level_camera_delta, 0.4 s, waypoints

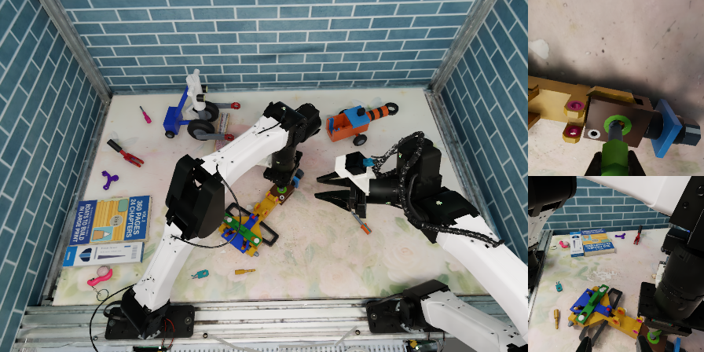R 112 589 322, -94 27 19, 18 -6 98, 32. L 39 754 431, 0 100 -2, 42 1 91, 19. Camera 833, -1 86 51, 100 1 0

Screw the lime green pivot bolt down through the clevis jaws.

R500500500500500500501 L497500509501500499487
